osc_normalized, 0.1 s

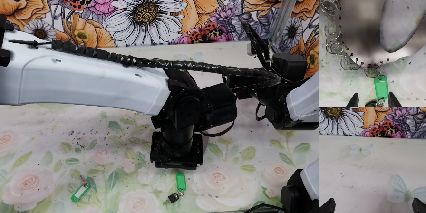R 386 -296 101, 94 16 -30, 15 -99 -3, 93. L 138 -82 47, 10 -2 -99, -14 -99 1, 36. Camera -137 -39 512, 71 -3 -71, -6 -100 -2

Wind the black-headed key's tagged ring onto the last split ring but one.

[0.000, 0.000, 0.000, 0.000, 0.000, 0.000, -1.00, -0.010, -0.009, -0.004, 0.003, 0.013, 0.022, 0.24]
